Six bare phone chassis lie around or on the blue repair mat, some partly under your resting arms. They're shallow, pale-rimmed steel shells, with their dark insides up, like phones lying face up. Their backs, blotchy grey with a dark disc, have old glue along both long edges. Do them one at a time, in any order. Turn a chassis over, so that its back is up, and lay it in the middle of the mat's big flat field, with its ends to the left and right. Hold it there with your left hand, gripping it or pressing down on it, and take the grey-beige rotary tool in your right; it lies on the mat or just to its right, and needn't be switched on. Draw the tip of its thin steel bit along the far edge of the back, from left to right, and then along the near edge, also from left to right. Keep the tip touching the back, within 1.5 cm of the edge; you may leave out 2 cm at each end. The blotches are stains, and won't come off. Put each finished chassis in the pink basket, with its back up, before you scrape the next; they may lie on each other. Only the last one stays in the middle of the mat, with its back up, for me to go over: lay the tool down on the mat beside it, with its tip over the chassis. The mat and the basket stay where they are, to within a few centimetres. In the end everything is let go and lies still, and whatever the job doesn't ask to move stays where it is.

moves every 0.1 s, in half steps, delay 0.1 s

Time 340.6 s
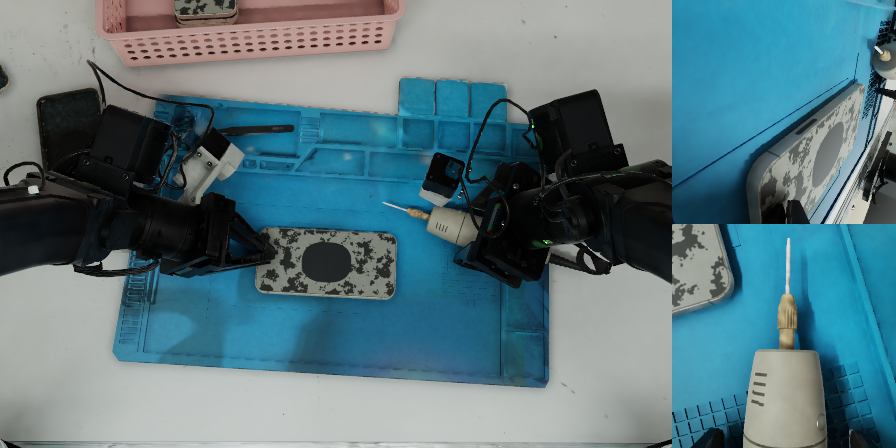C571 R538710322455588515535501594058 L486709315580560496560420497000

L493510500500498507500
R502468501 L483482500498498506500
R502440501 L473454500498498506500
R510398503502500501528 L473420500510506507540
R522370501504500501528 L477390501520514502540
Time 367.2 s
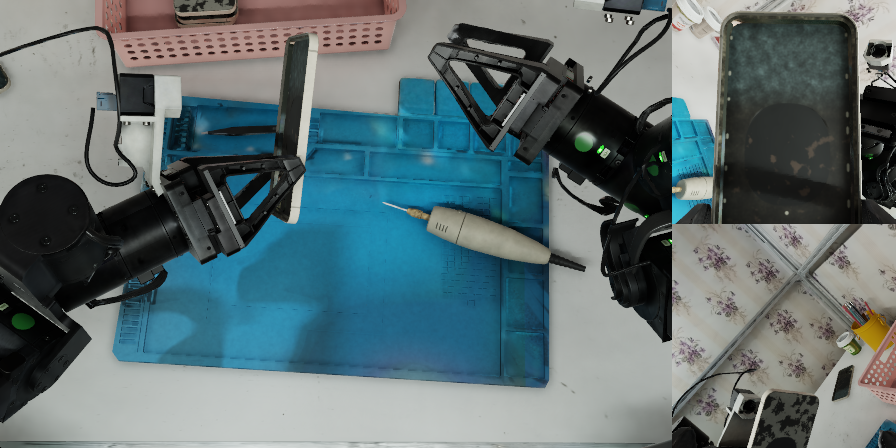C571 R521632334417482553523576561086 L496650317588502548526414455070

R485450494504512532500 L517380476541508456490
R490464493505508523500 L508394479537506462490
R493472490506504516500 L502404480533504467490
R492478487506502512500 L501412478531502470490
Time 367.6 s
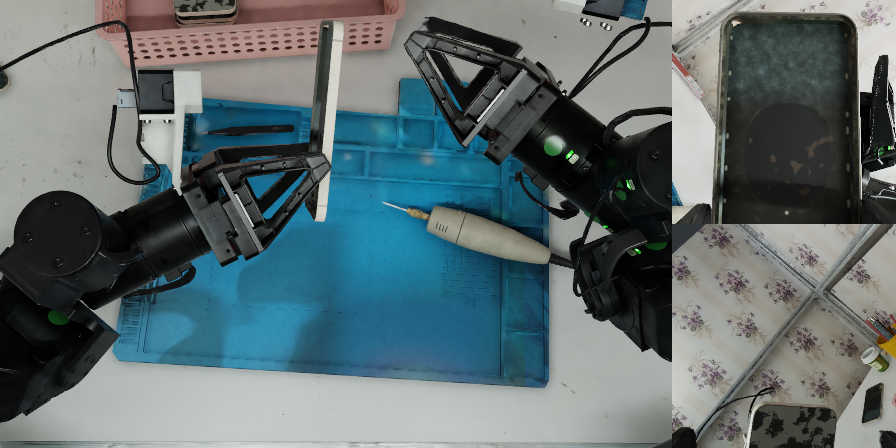C571 R517628333420474555516578560086 L500644316589488544514415449070

R490482486506500509500 L501416478530502472490
R489484485506500509500 L498418482529502474490
R489484485507498507500 L497422483527502475490
R489486485507498507500 L498422482527502475490
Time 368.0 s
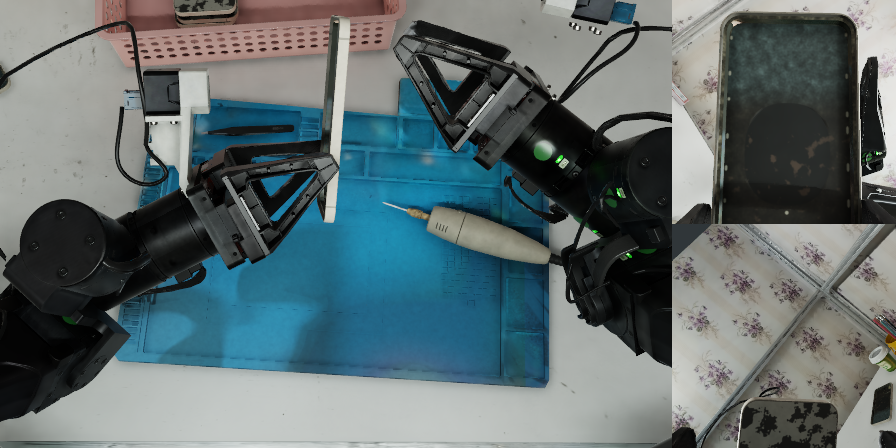C571 R515628332419473553514578560086 L502642316589483543510416446070

R494486488507500507500 L497422480526502477490
R497486490507500507500 L493424483525502479490
R500486493507502507500 L490426486525500479490
R502486494505502506500 L490428486524500480490
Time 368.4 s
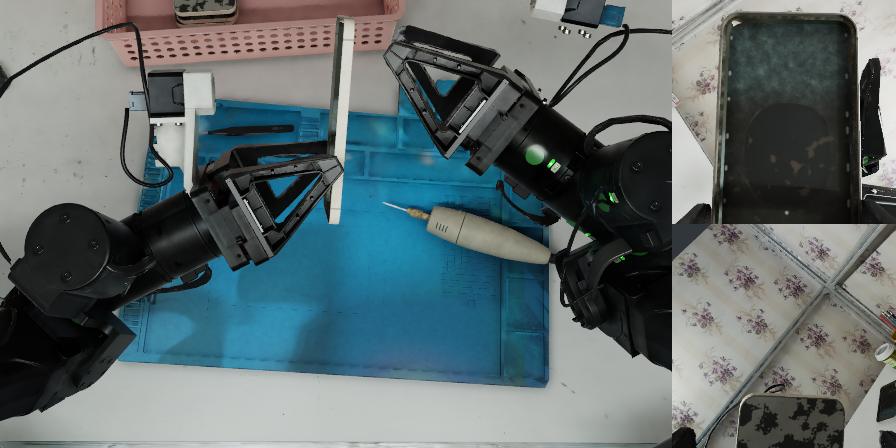C571 R513628331419473552513578561086 L503641315589480542507417445070

R502486494505502506500 L490430486523500482490
R502486494505502506500 L490430486523500482490
R502488494505502506500 L490434486522500483490
R502492497 L490442486520500485490
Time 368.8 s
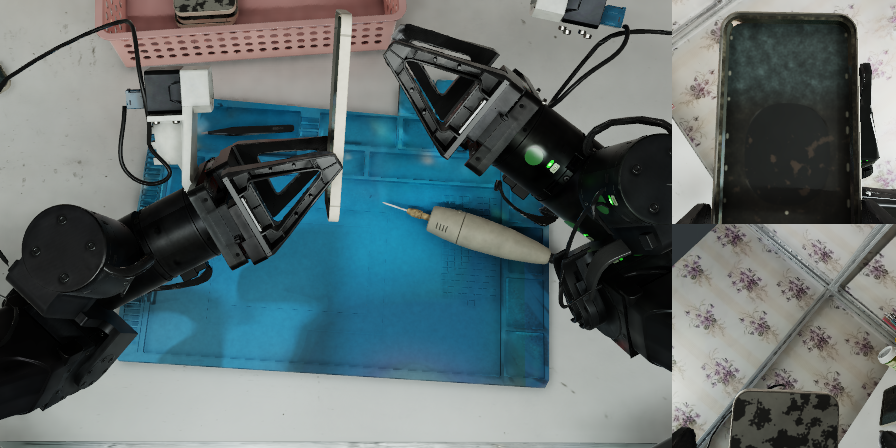C571 R513626330420470552511577562086 L503638315588476541504419442070

R503498500 L493458490515500489490
L495478494509500494490
L500494497
R500504500
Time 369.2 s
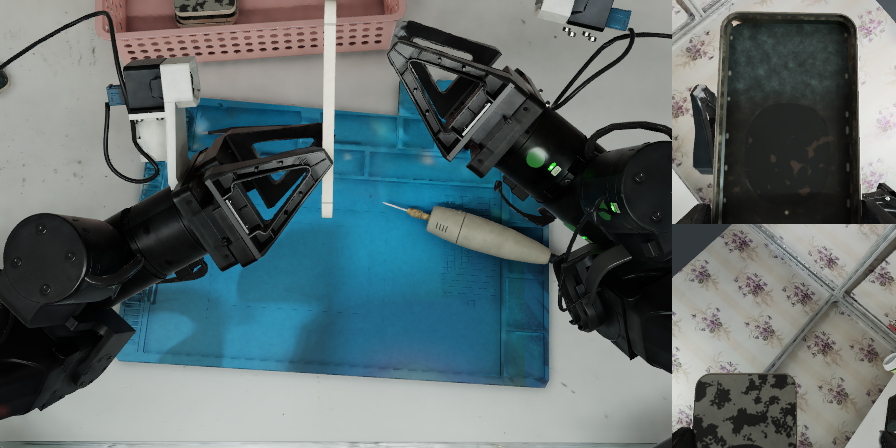C571 R514625330420468552510577563086 L501632313586468539500422437070

R500504500 L502506501
L502506501
L502506501
L500504503
L500504503
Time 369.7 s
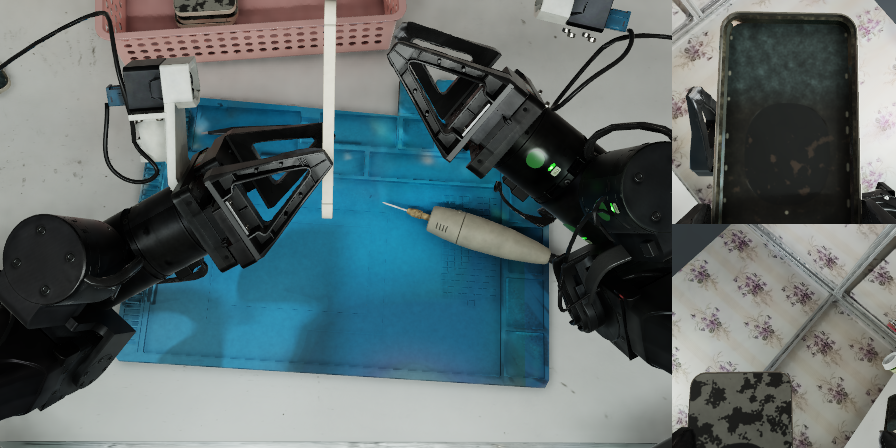C571 R514626330420469552511577563086 L502632313586468539500423436070

L502504501
L502504501
L500504503
L500504503
L502504501
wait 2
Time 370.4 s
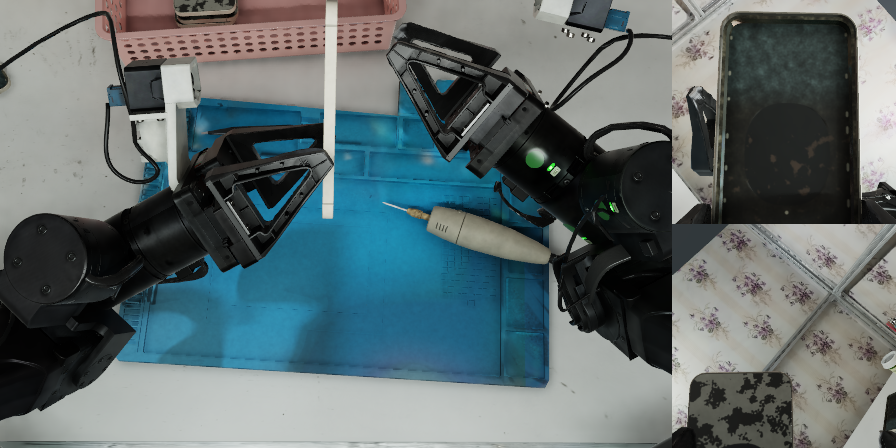C571 R514626330420469552511577563086 L502632313587469539500422437070

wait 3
R481500482501492498500
R464500467501486498500
R464500464501486498500
R466498466503486500500
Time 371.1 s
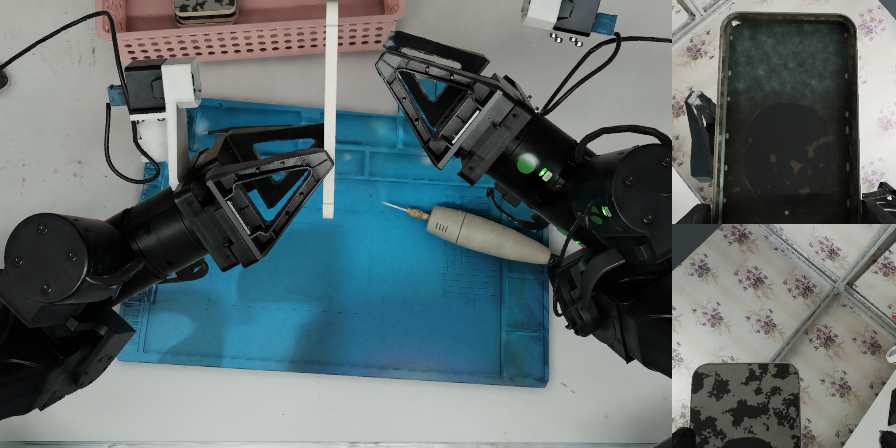C571 R509627327418470548508578563086 L502632313587469539500422437070

R472498470503488500500
R473496469503488500500
R477496474503490500500
R480496480503492500500
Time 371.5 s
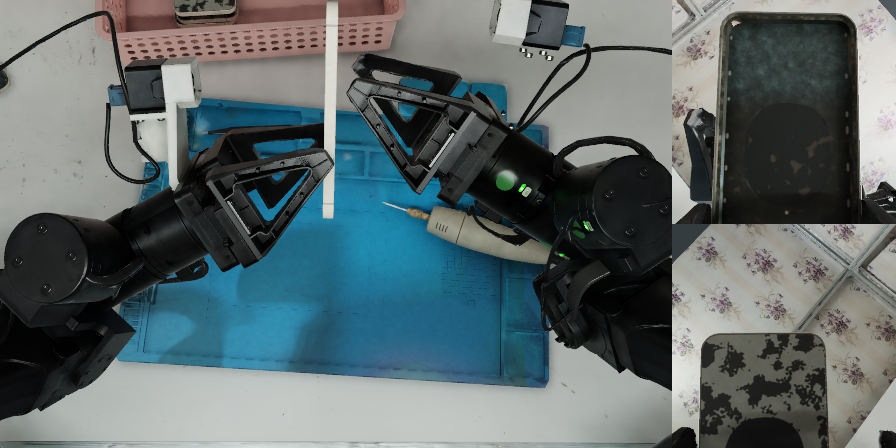C571 R505627323415470543505578563086 L502632313587469539500422437070

R482496484503494500500
R479496488503494500500
R479496492503494500500
R477496494503494500500
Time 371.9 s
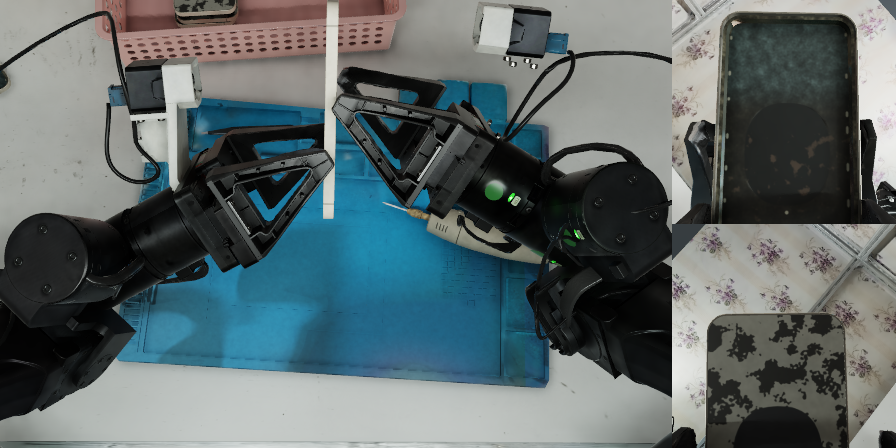C571 R503627320413470540502578563086 L502632313587469539500422437070

R480494498
R486490500
R490486500
R493484503
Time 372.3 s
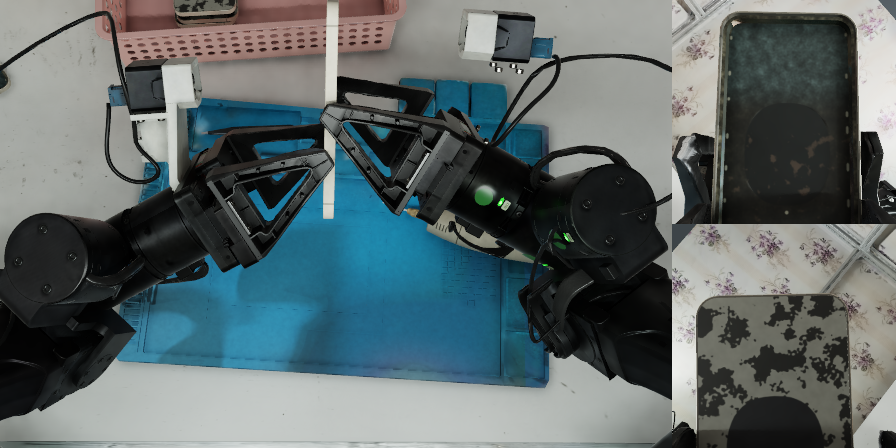C571 R501628320413471539502578562086 L502632313587469539500422437070

R493486503
R493484503
R493486503
R494490501
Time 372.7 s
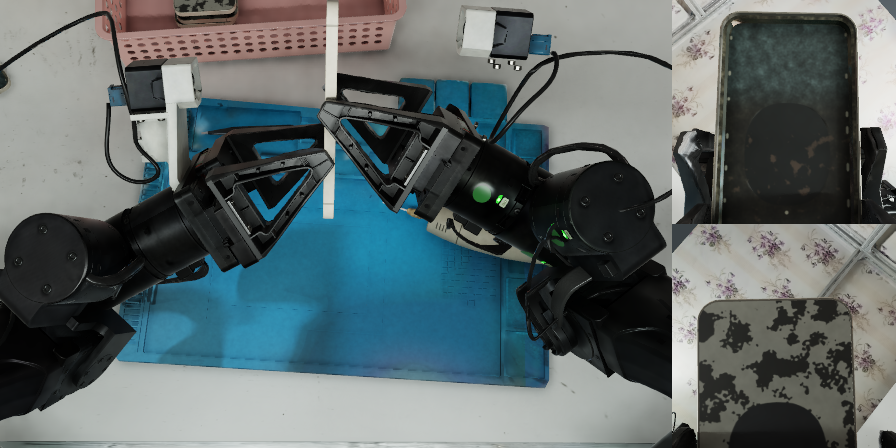C571 R501627320413471539501578563086 L502632313587469539500422437070

R497496500
hold
hold
R501496498
